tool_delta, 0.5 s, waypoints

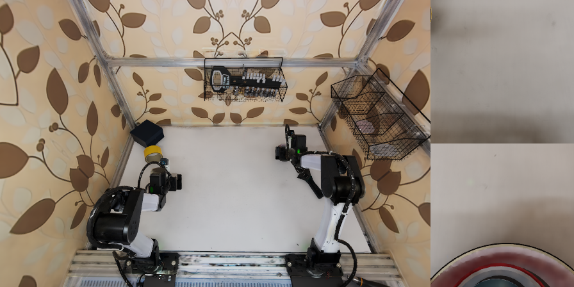R 360 846 650, 1 69 72, 100 0 -1, 81. L -225 841 498, 2 60 80, 100 0 -2, 93. Camera 888, -1 77 64, 100 1 0

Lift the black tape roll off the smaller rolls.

R543433450514505487459 L500500500
